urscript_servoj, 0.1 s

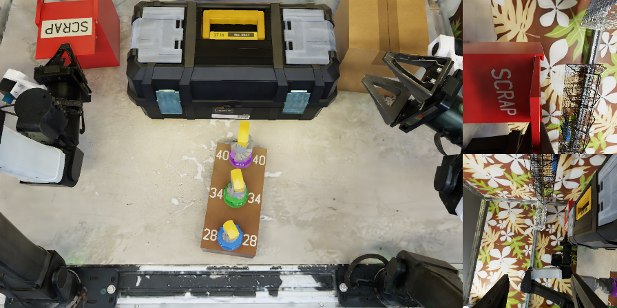R joints -15 65 25 57 -70 102, 291 -218 294, 56 82 10, 11 5 -99, 60. L joints -2 107 25 83 -8 -90, 433 313 152, 99 11 1, -1 0 100, 5. Camera 4 9 721, 35 -2 -94, -1 -100 2
servoj([-0.2600, 1.1286, 0.4302, 0.9947, -1.2177, 1.7862]) # right
rq_move(90) # right
servoj([-0.0369, 1.8710, 0.4430, 1.4408, -0.1481, -1.5707]) # left
rq_move(242) # left

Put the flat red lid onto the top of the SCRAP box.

rq_move(89) # right
servoj([-0.0288, 1.8855, 0.4799, 1.4137, -0.1400, -1.5747]) # left
rq_move(255) # left
